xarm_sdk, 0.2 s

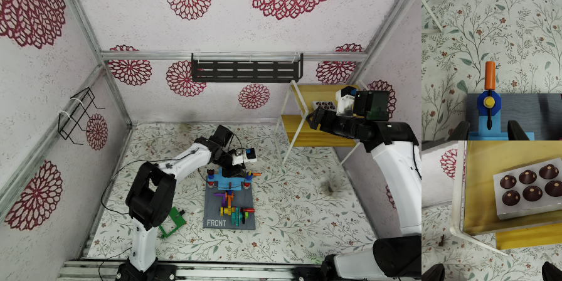R 423 -296 352, 79 12 -60, -6 -96 -28, 92. L 347 -41 144, -2 -71 -70, -100 3 0, 33. Camera -74 76 833, 65 2 -76, 2 -100 -1
right.set_servo_cartesian([423.4, -295.6, 351.6, -155.4, -48.4, -22.6])
right.set_gripper_position(846)
left.set_servo_cartesian([346.7, -40.7, 143.5, -179.6, -45.6, -92.1])
left.set_gripper_position(308)

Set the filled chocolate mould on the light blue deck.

right.set_servo_cartesian([434.8, -315.4, 360.4, -169.2, -48.9, -9.7])
right.set_gripper_position(848)
left.set_servo_cartesian([346.7, -40.7, 143.5, -179.6, -45.5, -92.2])
left.set_gripper_position(296)
